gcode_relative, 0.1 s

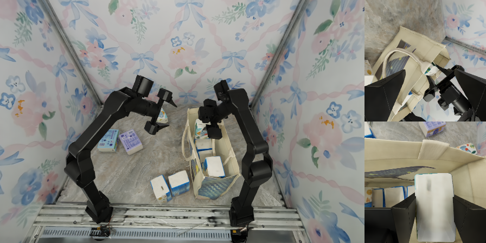R 341 -146 275, 15 45 -88, 98 7 20, 39. L 332 5 347, 31 -68 -66, 63 -37 68, 85. Camera -126 -51 867, 63 1 -77, 3 -100 1

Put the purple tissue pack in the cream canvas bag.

T1 G91 G1 X-0.6 Y0.1 Z-2.0 A0.0 B0.4 C0.0 S0.0
T2 G91 G1 X0.6 Y1.6 Z-1.6 A0.3 B0.1 C-0.2 S86.0
